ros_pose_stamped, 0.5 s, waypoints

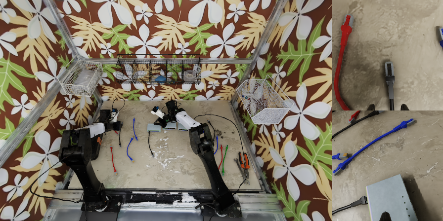R 483 64 66, 3 80 -60, 94 -23 -27, 0. L 474 335 51, 59 -6 -80, -7 -100 3, 24. Camera -97 -48 886, 65 4 -76, 4 -100 -2
right_pose: {position: {x: 0.4828, y: 0.0641, z: 0.0657}, orientation: {x: -0.739, y: -0.503, z: -0.265, w: 0.361}}
right_gripper: {position: 0.0000}
left_pose: {position: {x: 0.4736, y: 0.3354, z: 0.0508}, orientation: {x: 0.949, y: -0.027, z: 0.314, w: 0.022}}
left_gripper: {position: 0.0243}

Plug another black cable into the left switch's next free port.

right_pose: {position: {x: 0.4828, y: 0.0642, z: 0.0657}, orientation: {x: -0.737, y: -0.504, z: -0.267, w: 0.362}}
left_pose: {position: {x: 0.4664, y: 0.3300, z: 0.0545}, orientation: {x: 0.941, y: 0.003, z: 0.338, w: 0.000}}
left_gripper: {position: 0.0253}
